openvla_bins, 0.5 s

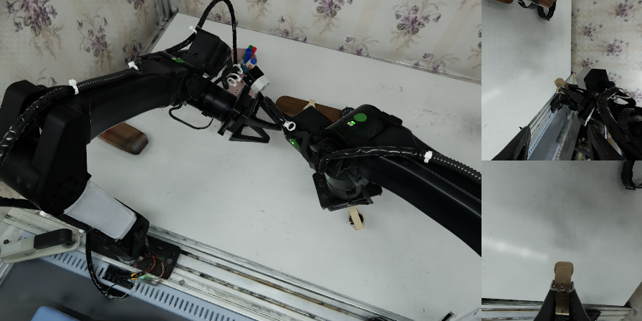R 205 70 631, 33 36 87, 93 -28 -23, 13. L 57 -57 640, 87 45 18, 35 -33 -88, 58. Camera 714, -1 -50 -87

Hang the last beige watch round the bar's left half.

120 121 119 143 126 57 23 134 129 126 123 139 124 160
